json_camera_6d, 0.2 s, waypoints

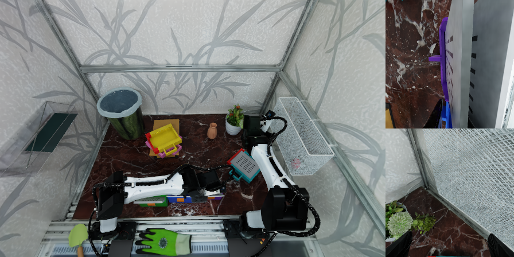R 357 5 802, 68 -20 70, 66 57 -48, 91. L 42 297 769, 20 43 88, 4 90 -44, 16. Camera 893, 0 -64 -77
{"right": {"position": [0.357, 0.005, 0.802], "rotation": [0.306, -0.797, -0.521, 0.663, 0.571, -0.484], "gripper": 0.091}, "left": {"position": [0.042, 0.297, 0.769], "rotation": [0.978, -0.124, -0.166, 0.038, 0.896, -0.443], "gripper": 0.016}}

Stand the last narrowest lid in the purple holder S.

{"right": {"position": [0.356, 0.005, 0.802], "rotation": [0.306, -0.797, -0.521, 0.664, 0.571, -0.483], "gripper": 0.091}, "left": {"position": [0.042, 0.291, 0.760], "rotation": [0.975, -0.136, -0.174, 0.046, 0.895, -0.445], "gripper": 0.018}}
